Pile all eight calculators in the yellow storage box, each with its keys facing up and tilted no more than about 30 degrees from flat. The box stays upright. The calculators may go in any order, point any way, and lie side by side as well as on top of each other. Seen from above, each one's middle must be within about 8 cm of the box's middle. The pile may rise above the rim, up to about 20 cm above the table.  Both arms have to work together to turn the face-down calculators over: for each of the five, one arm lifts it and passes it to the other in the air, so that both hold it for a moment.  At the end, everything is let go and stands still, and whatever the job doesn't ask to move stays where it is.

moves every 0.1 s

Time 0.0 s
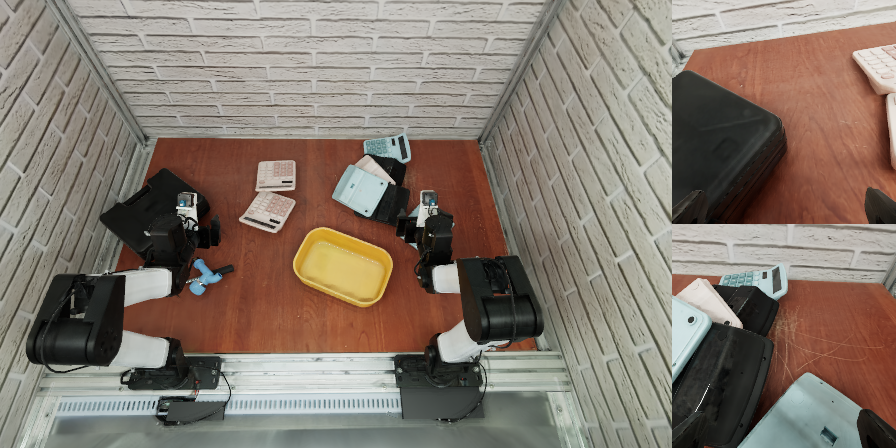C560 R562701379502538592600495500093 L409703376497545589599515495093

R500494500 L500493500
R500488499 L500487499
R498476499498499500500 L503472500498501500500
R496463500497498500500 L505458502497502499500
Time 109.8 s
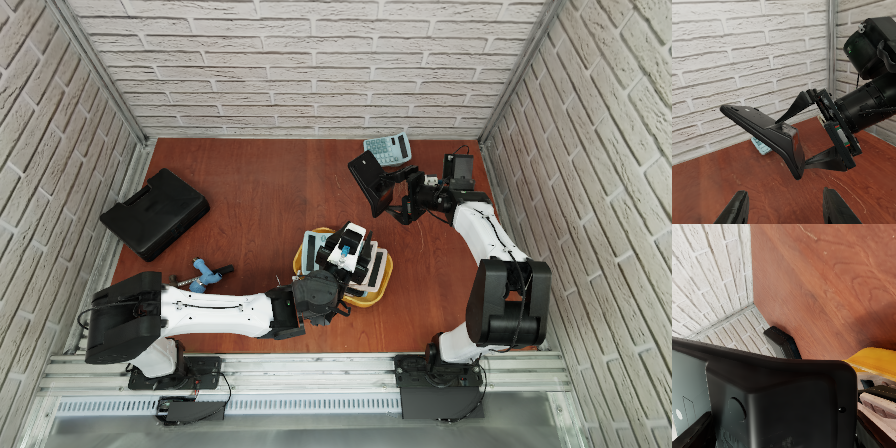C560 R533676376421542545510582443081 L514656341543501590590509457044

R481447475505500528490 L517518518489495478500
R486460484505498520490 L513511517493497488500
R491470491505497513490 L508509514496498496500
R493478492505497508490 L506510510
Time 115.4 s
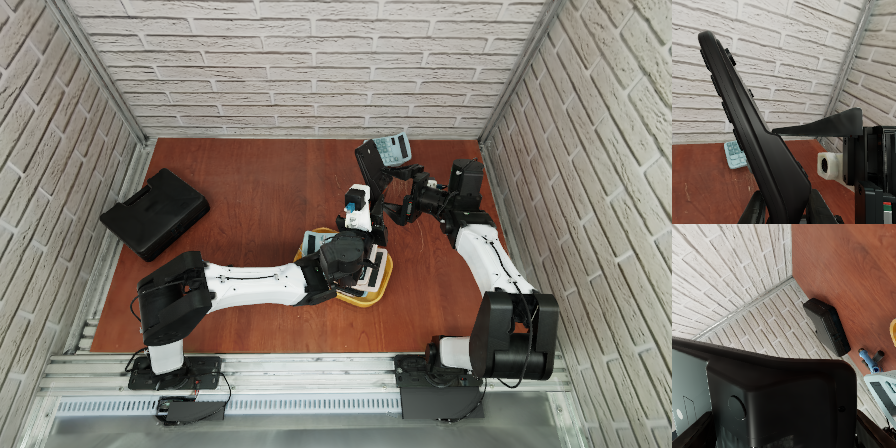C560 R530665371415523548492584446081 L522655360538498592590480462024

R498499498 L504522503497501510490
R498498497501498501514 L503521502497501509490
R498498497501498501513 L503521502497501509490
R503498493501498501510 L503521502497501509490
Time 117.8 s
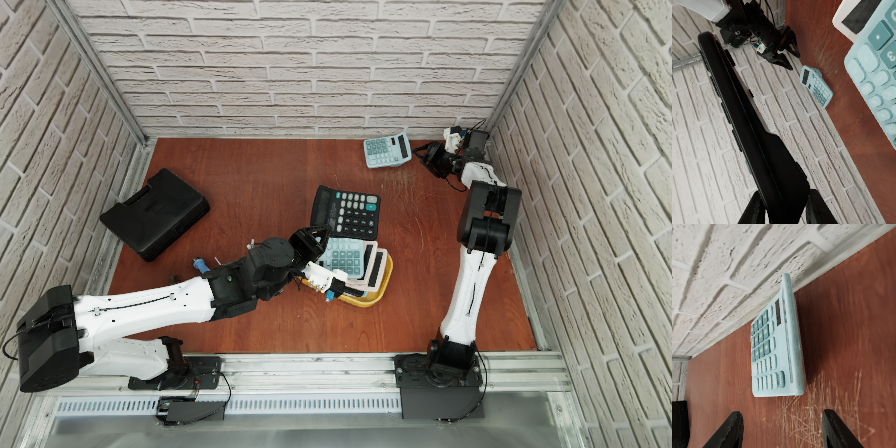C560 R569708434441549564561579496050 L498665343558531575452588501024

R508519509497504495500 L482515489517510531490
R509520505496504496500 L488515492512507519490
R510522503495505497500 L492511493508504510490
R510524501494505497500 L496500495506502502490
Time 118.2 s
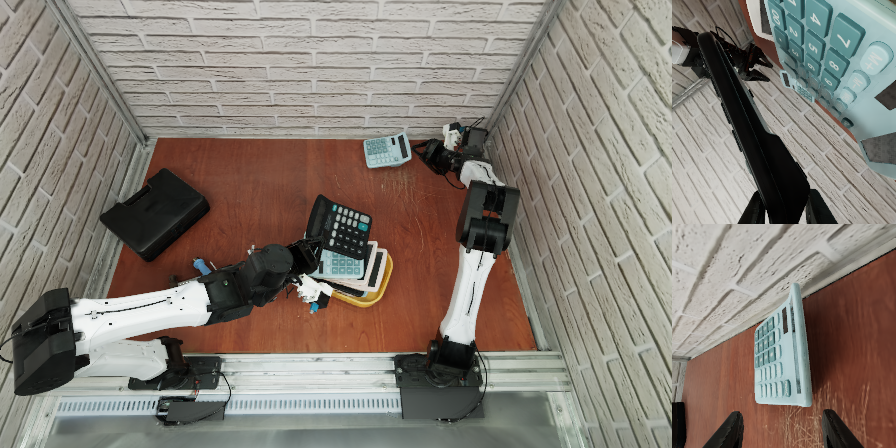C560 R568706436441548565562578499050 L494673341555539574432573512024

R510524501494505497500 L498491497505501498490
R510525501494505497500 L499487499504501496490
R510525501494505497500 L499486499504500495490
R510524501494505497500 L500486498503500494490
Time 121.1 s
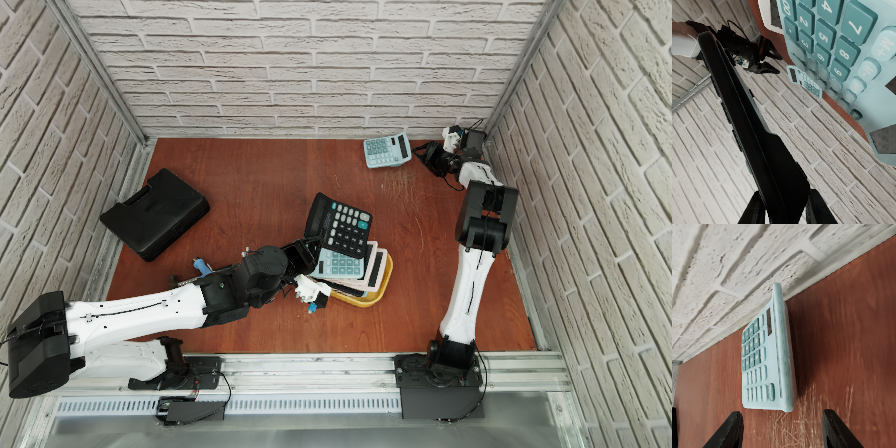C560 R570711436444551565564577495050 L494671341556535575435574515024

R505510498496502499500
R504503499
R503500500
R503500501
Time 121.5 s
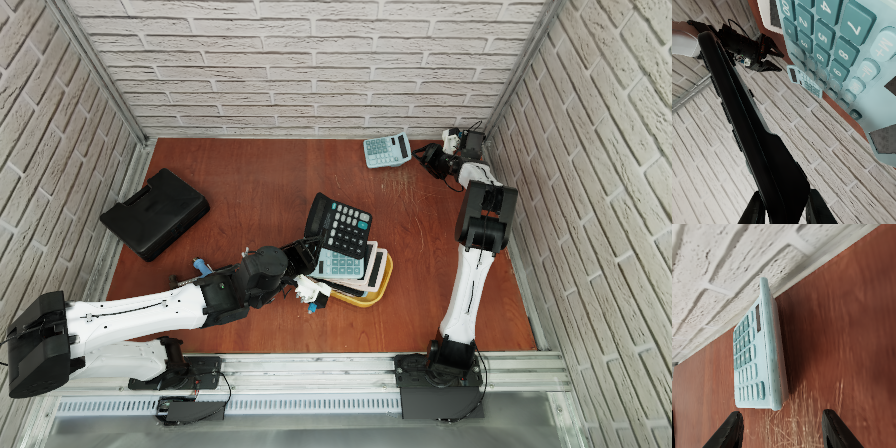C560 R570712436445553564564577492050 L494671341556534575435574515024

R503500501
R503500500
R503501500
R503501500
R503501500
R502502502 L502501497498499498490
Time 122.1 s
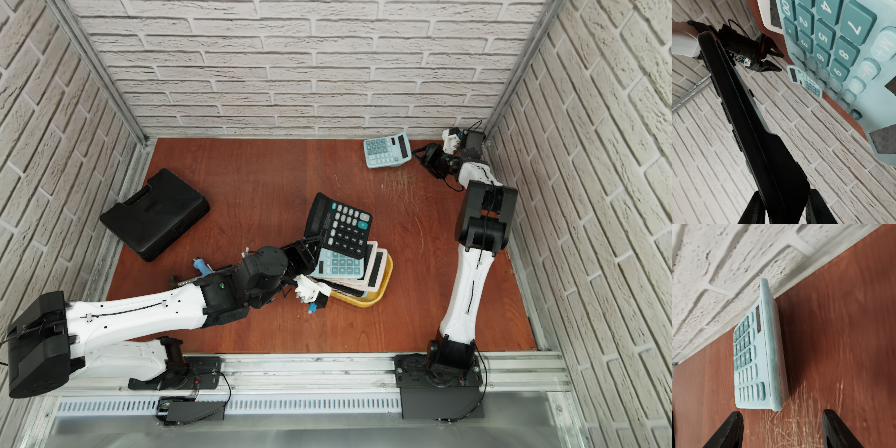C560 R570712436445553564564576492050 L494671341556534575435574515024

R501503504 L504502493496499497490
R498505509 L507508486492497494490
R495508513500501499500 L508513482489495491490
R491509515 L507523483488494491490
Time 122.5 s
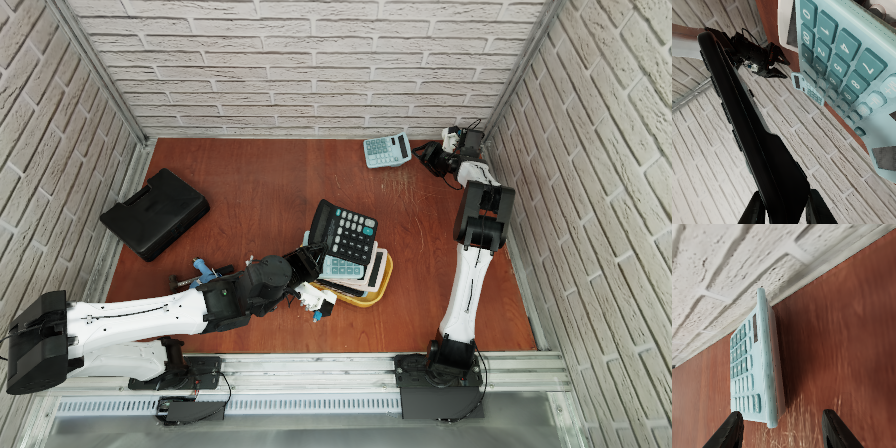C560 R570714439445553565565576493050 L496671335559534574440579511024

R487510515 L505533487488494493490
R486509515 L502538495491494496490
R487508514 L501536500494495497490
R489508513498501500486 L500525502497496497490
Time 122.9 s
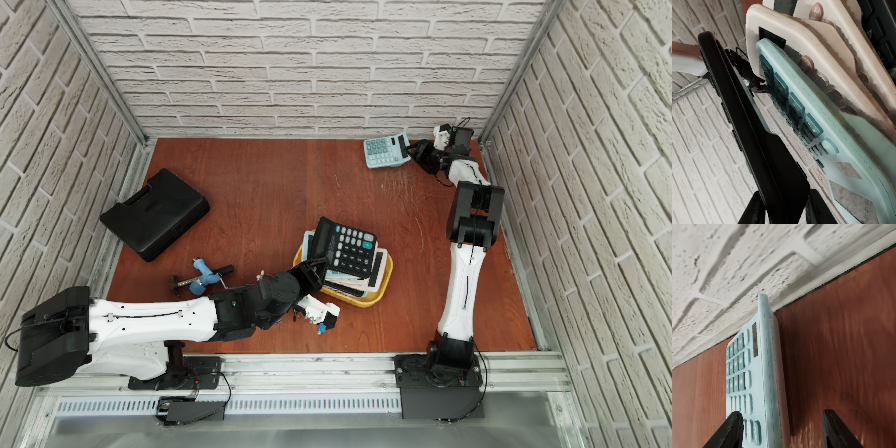C560 R565716444445553565566575494047 L497682332557539573441581503024

R490508512498501500486 L502516503499497496490
R491508510498501500492 L503507502499498496490
R492508507 L503504502499498497490
R494506504 L502504502499499498514
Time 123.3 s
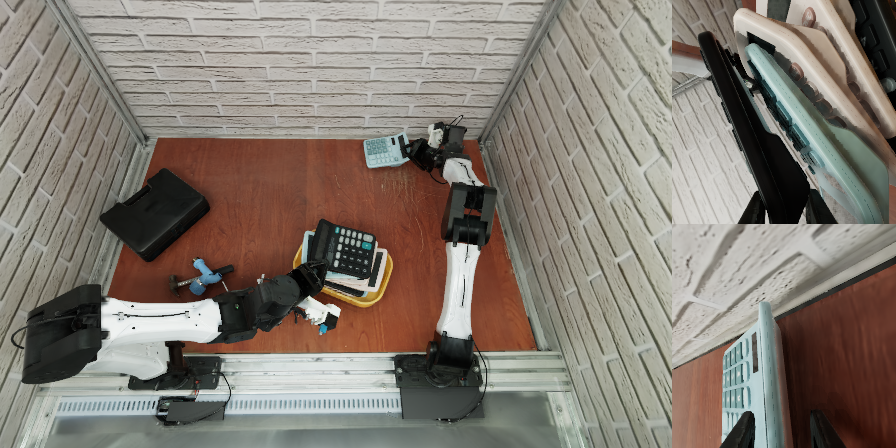C560 R562718447445553565566575494036 L497683333557537574444583503024

R496504503 L500505502499499500510
R498502502499502501463 L499506501498499500509
R499500501499502501463 L498510501498499502500
R500502500498502501485 L497511500497499503500
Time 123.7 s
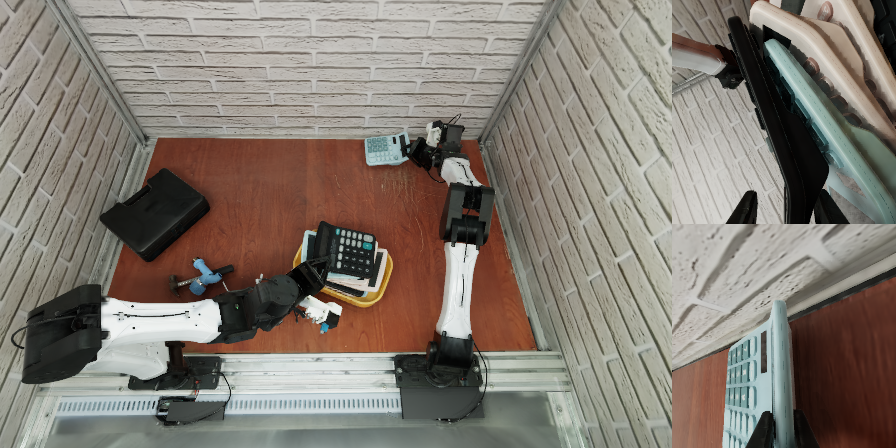C560 R561718449445552565566575496014 L497682333558534574446584503034

R501505498497502501486 L496511499497499503500
R501504498497502501486 L493510496497499503500
R501502498497502501490 L491508493497499504500
R501493498497502501490 L488506489497500504500
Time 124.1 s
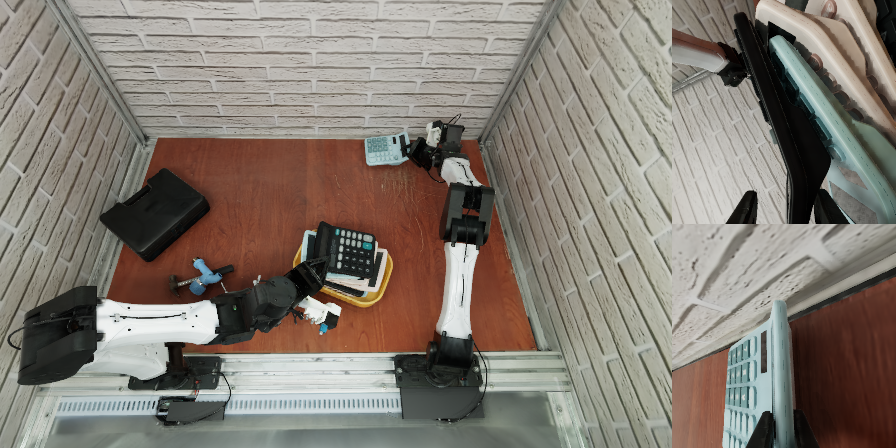C560 R561718449445552565566575496014 L497680332558533574447585504034

R501484498497502501490 L486506486497500505500
R500470495497502501490 L479506484497498505500
R499456492498502501490 L474505484497497505500
R494444480499503501490 L460502493498492503500
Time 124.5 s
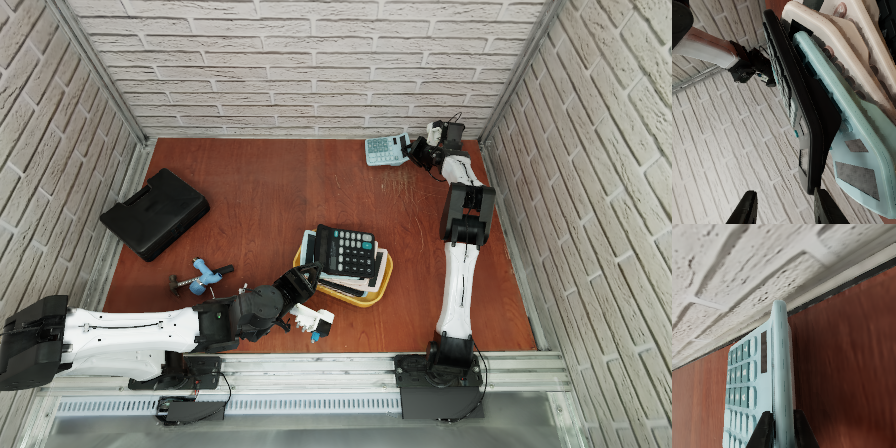C560 R562717447446556563566574491014 L492675327560529575451587505034

R489433470501503501490 L448501502499487502500
R482424454504503502490 L432504516500480499500
R477418447508504501490 L422506526501476497500
R474419440510504501490 L415507534501472495500
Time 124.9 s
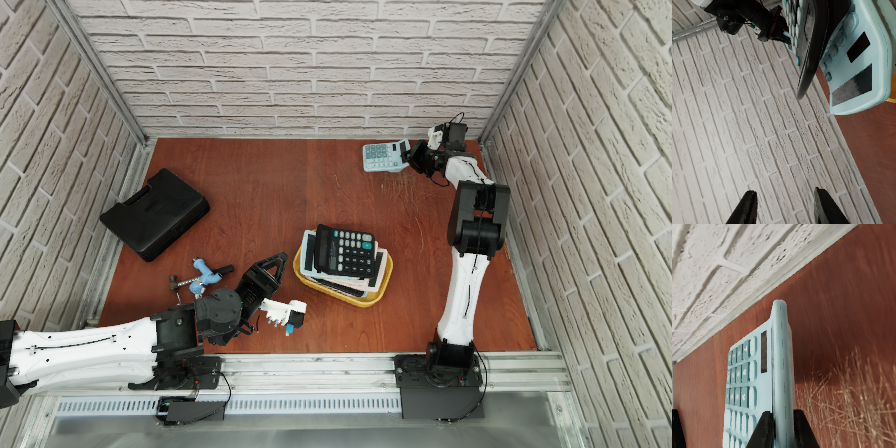C560 R556704429448560561566574484014 L471668331548519586462592501034

R474421439512505501490 L414505536502471494500
R475425438513506501490 L423505531501474494500
R476430435512507502490 L432507526500478496500
R476434434511507502490 L453510518498485499500
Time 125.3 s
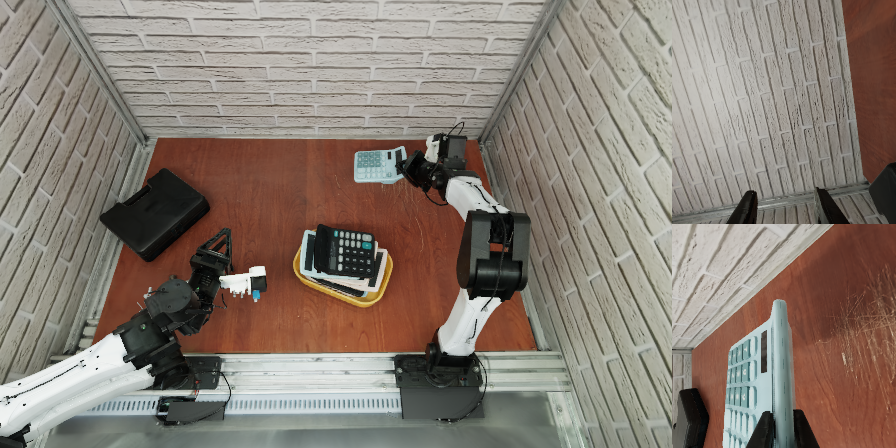C560 R548687405451558565565574484014 L444662341519505598477597499034

R476438432510507502490 L470515512496491501500
R476444430509508502490 L490519505495498503500
R476451426507508502490 L499520502494502504500
R477460423504509503490 L503519501494502504500
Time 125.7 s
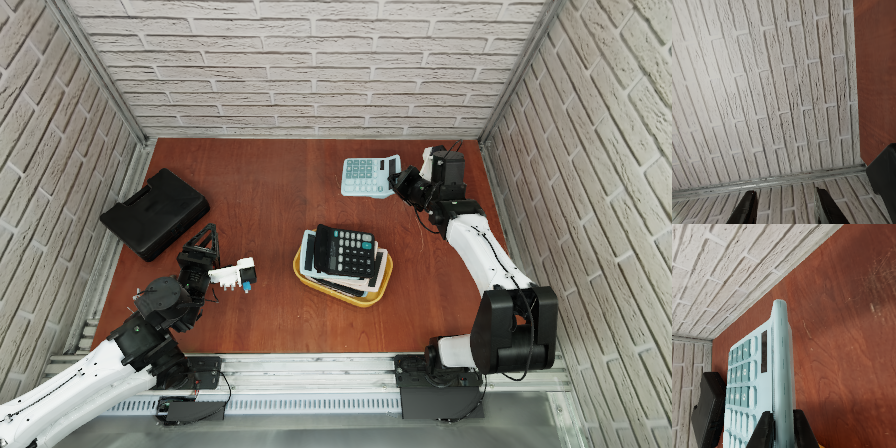C560 R538671380453552571565575488014 L438662343514504599479598499034

R478466422502510503490 L503517501494502504500
R480473421501511503490 L502517501494501504500
R482479421500512502490 L502517502494501504500
R489486426499513502490 L502517502494501504500
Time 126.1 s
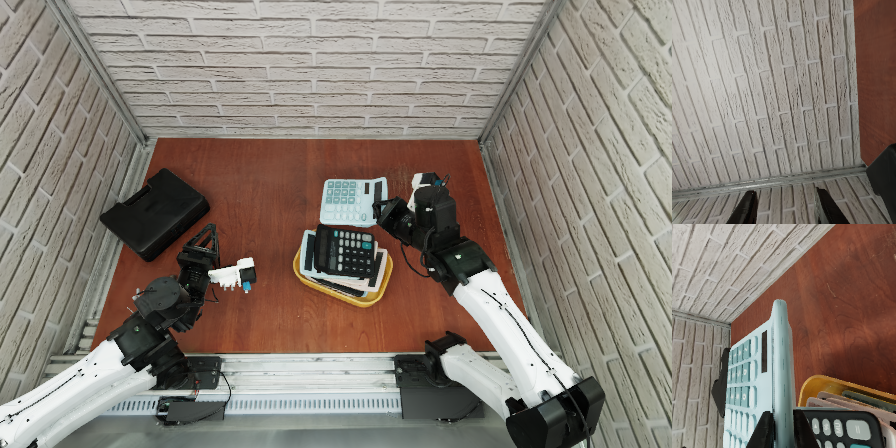C560 R525660353451548573563577491014 L438662343514504599479598499034

R497491434498515502490 L503517501494502504500
R508503454499517501490 L503517501494502504500
R514510471500517501490 L502517502494501504500
R519513490501517501490 L502517502494501504500
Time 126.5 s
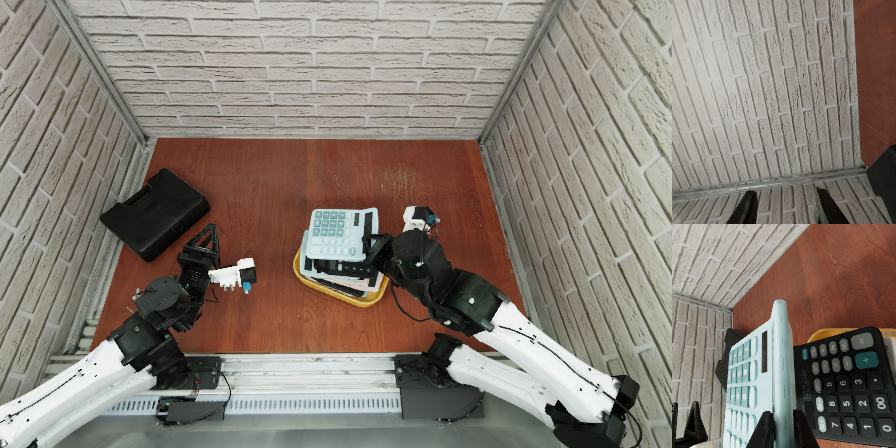C560 R521660334454550573564576488014 L438662343514504599479598499034

R519512500502515502490 L502517502494501504500
R515505505503512503490 L502517502494501504500
R511498504503508504490 L502517502494501504500
R507493504504506505490 L502517502494501504500
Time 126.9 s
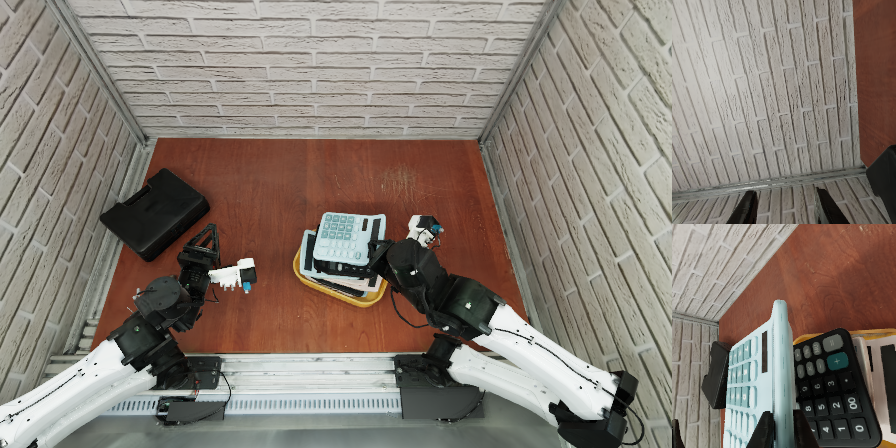C560 R524664334461552576565574482014 L438662343514504599479598499034

R506492503504505505490 L501516501494501504500
R506492503504504505490 L501513500495501504500
R505492503504504505490 L500508500497500502500
R505492502504504504490 L500505500
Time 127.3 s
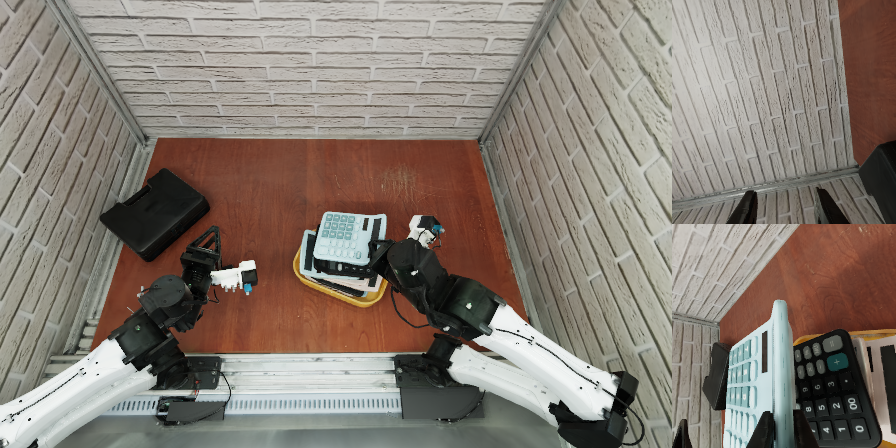C560 R524664334461552576564574482014 L439665343515508599476597495034

R504493502504504504490 L500503500
R505493503504504504490 L500503500
R504493503503504504490 L500503500
R504493503503504505490 L500503500
R505493503503504505490 L500503500
R505493502504503505490 L500503500
R504493502503503504490 L500502500
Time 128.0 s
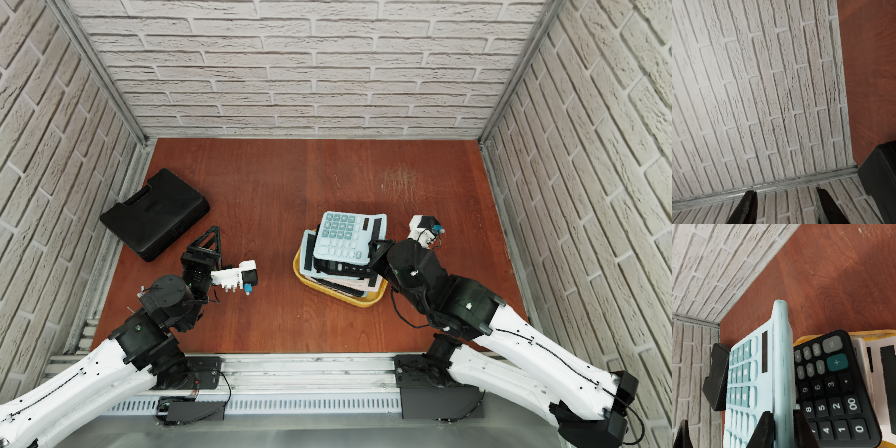C560 R524664334461552576564575482014 L439666343515509598476597495034

R504493502503503504490
R504493503503503504490
R504493503503504504490
R504493502503503504490
R504493502503503505490
R504493503504503505490
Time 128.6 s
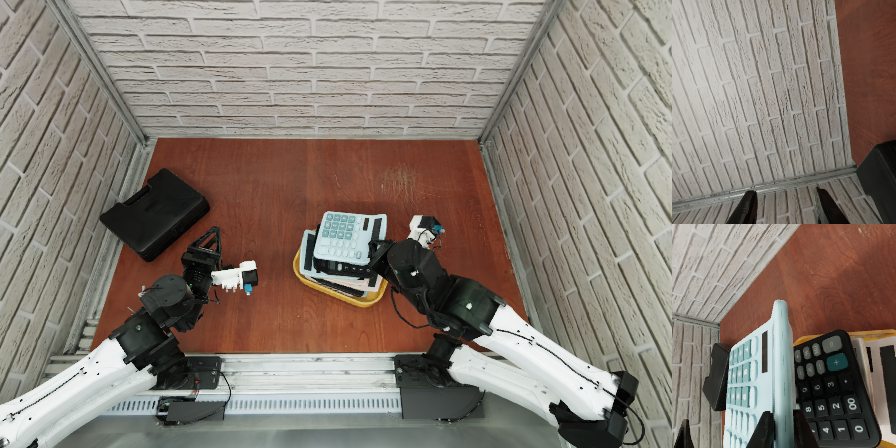C560 R524664334462552576564575482014 L439666344515510598476597494034

R504493503503503504490
R503493502503503504490
R503493502503503504490
R504493502503503504490
R504492503504504505490
R504493503503504505490
R504493503503504504490
R504493503503503504490
R504493503504503504490
R507494502504502507490
R508497502503501509490
R511502501504498514490
R511504500505495518490
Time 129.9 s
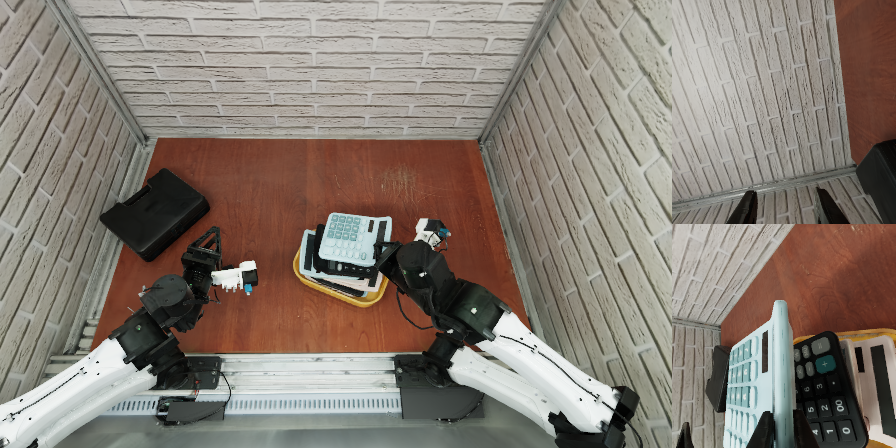C560 R528667334460551576560578480014 L439666344515510598476597494034

R507509499506492518490
R499510498507490516490
R491512498508490512490
R488515499508492509490
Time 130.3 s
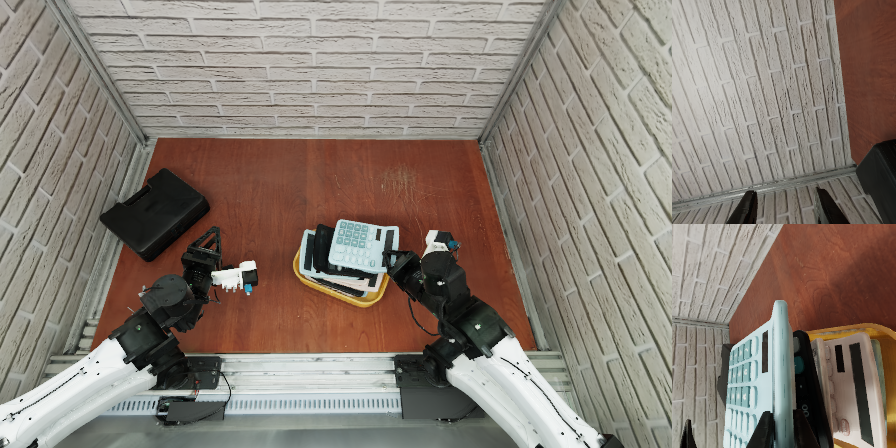C560 R532677334453547575552583480014 L439666344515510598476597494034

R490511501508494507490
R493506503509497507490
R495501504508498506490
R496502503507499505490
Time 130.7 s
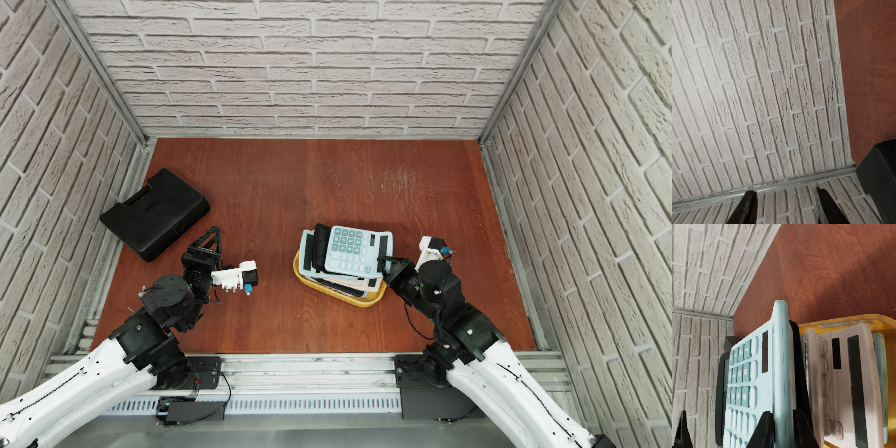C560 R530682334449542574549586485014 L439666344515510598476597494034

R498500502505499503490
R499500501504500503490
R500499501503500502514
R500498500503500502514
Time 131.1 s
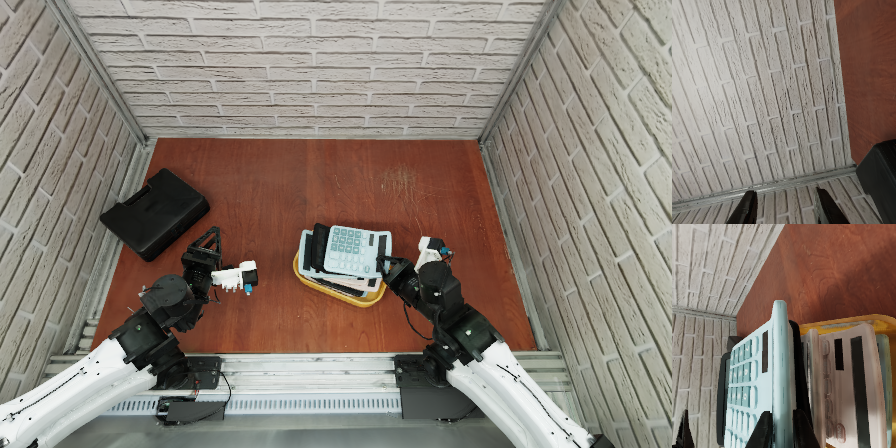C560 R530682334448541575549586486021 L439666344515510598476597494034

R501497500503500502512
R500496500503500502500
R502494497503500502505
R503492494503500502505
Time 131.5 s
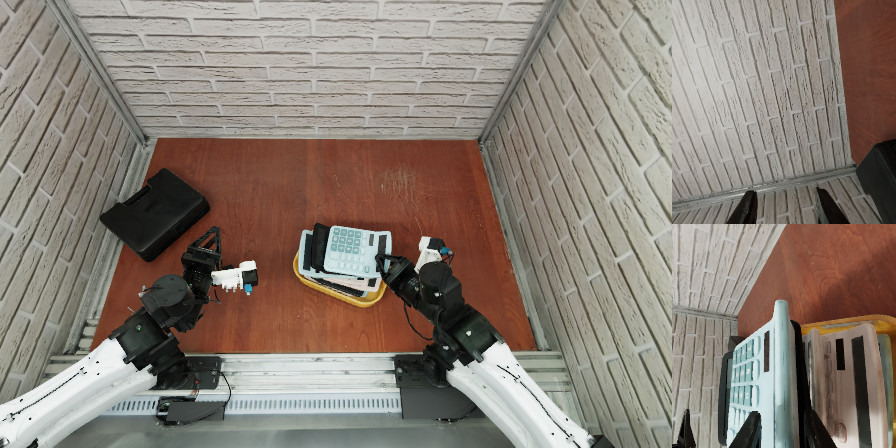C560 R530682334448540575548587487030 L439666344515510598476597494034

R507489489503500502500
R510487484
R514483479501501501500
R516481477
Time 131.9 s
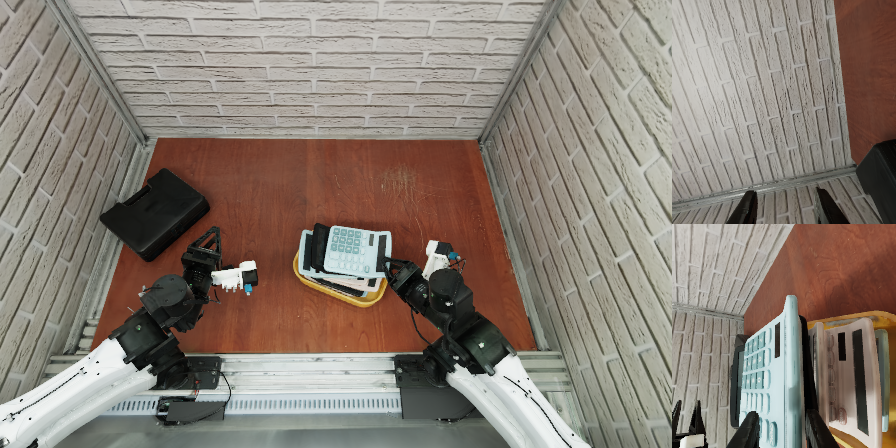C560 R532677329446537576547588490031 L439666344515510598476597494034

R518486481500503500500
R518493487499505499500
R517498492499506499500
R515498495499506500500
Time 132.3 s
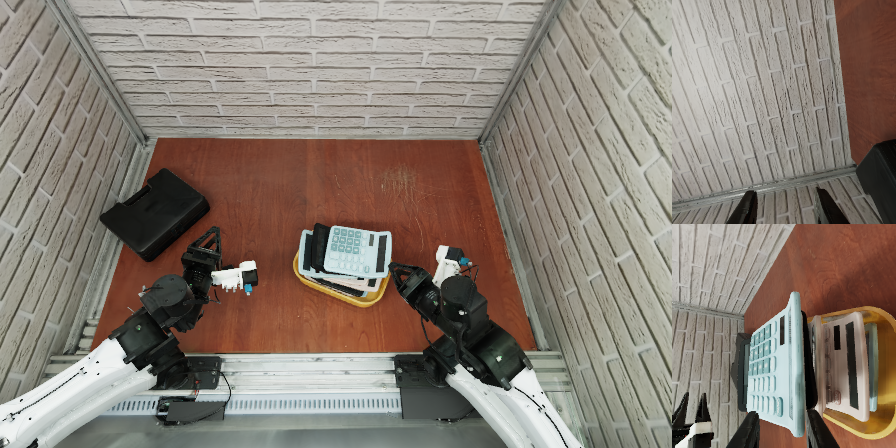C560 R536675325448539576548587488031 L439666344515510598476597494034

R514495496500506501500
R514493498501507501540
R514493499502507502540
R514493501502508502528
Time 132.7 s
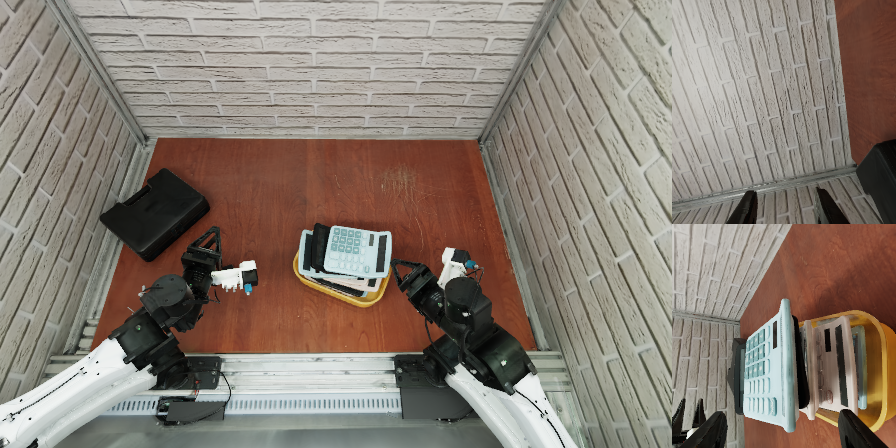C560 R539674324452540578548586485072 L439666344515510598476597494034

R512494501502507502509
R507494500502504502505
R506494500503503502500
R505494500503503502500
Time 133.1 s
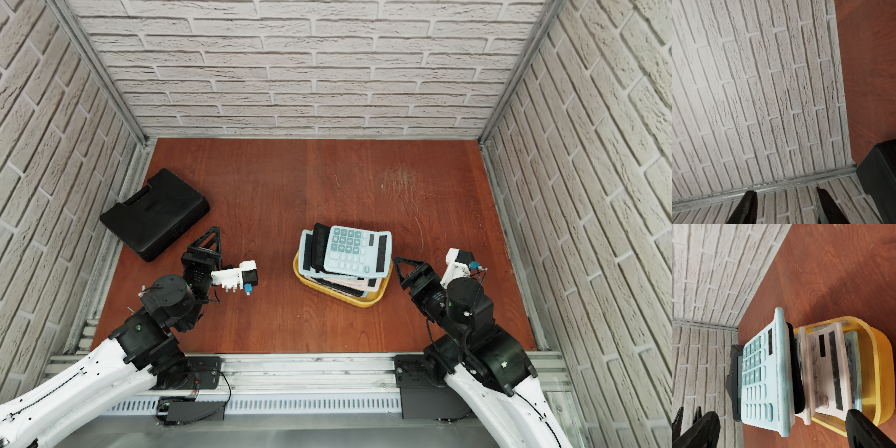C560 R540674324454541579548586483079 L439666344515510598476597494034

R504494500503502502500
R503494499503502502500
R503494499503502502500
R503494500503502502500
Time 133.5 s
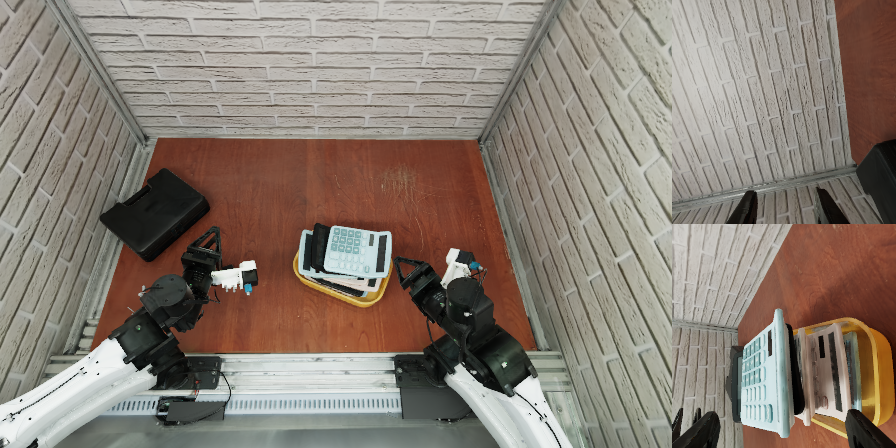C560 R541674324454541579548586483079 L439666344515510598476597494034

R504494500503502502500
R504494500503503503500
R503494499503502503500
R503494500503502503500
R504494500502502502500
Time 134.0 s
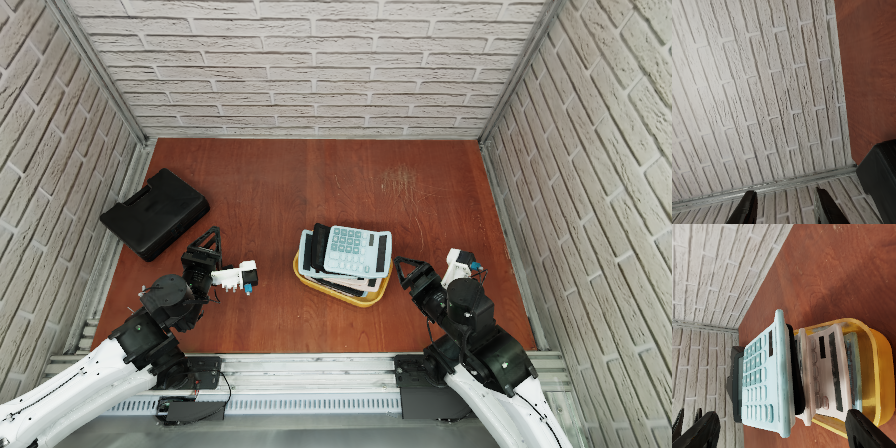C560 R541674324454540579547586483079 L439666344515510598476597494034

R503495500502502502500
R503494499502501502500
R502495499502501502500
R502494499502501502500
